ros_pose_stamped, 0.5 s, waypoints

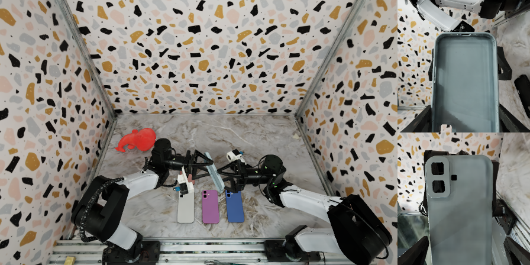R 198 -23 236, -4 100 0, -1 0 -100, 94. L 234 16 243, -19 -98 -1, 0 1 -100, 74. Camera -136 61 893, 64 -1 -77, -1 -100 1
right_pose: {position: {x: 0.1978, y: -0.0230, z: 0.2363}, orientation: {x: -0.707, y: -0.009, z: 0.017, w: 0.707}}
right_gripper: {position: 0.0935}
left_pose: {position: {x: 0.2338, y: 0.0158, z: 0.2430}, orientation: {x: -0.065, y: -0.707, z: 0.701, w: 0.067}}
left_gripper: {position: 0.0745}

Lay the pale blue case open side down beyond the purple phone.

right_pose: {position: {x: 0.2006, y: -0.0185, z: 0.2421}, orientation: {x: -0.703, y: -0.018, z: 0.012, w: 0.710}}
right_gripper: {position: 0.0940}
left_pose: {position: {x: 0.2334, y: 0.0162, z: 0.2438}, orientation: {x: -0.067, y: -0.704, z: 0.704, w: 0.066}}
left_gripper: {position: 0.0645}
